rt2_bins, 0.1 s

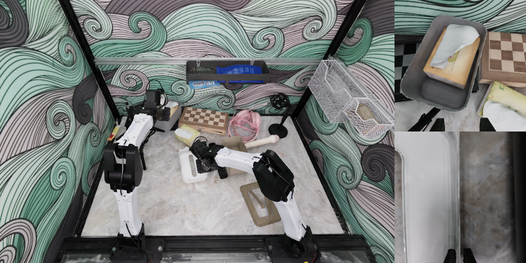R 357 26 25, 37 5 -93, 17 -98 1, 9. L 567 237 204, 74 -10 -67, -13 -99 0, 32. Camera -137 75 878, 65 -1 -76, -1 -100 0

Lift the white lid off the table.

0 128 128 128 128 127 128 255 128 128 128 128 128 128 164
